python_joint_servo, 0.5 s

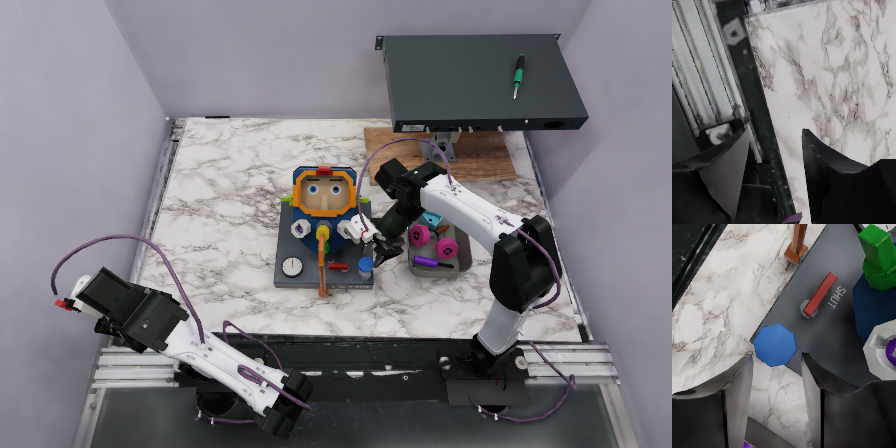R joints 33 102 82 -70 -45 -91, 220 -47 132, -40 60 -70, 83 56 0, 39. L joints 61 30 49 -69 1 -17, 70 416 178, 31 56 -77, 95 -27 19, 44. Camera -164 42 956, 49 -1 -87, -1 -100 1
right.servo_j([0.576, 1.777, 1.433, -1.228, -0.790, -1.590])
right.gripper.move(0.039)
left.servo_j([1.058, 0.520, 0.855, -1.205, 0.009, -0.295])
left.gripper.move(0.044)

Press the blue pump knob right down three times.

right.servo_j([0.574, 1.787, 1.448, -1.248, -0.802, -1.592])
